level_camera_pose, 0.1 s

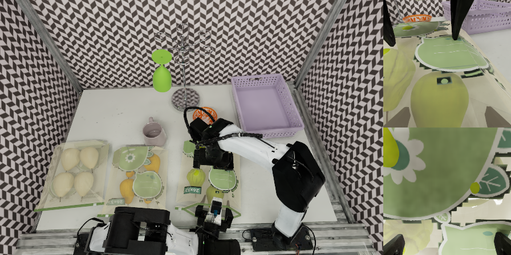R 61 777 332, 0 100 -2, 100 0 -8, 94. L 71 821 216, 23 24 94, 97 1 -23, 82. Camera 861, -2 83 55, 100 2 0
R515694333500600498600500492094 L518705304523524594597501477082

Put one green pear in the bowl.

R516700334504600496599495491094 L518706304523524594597500477082
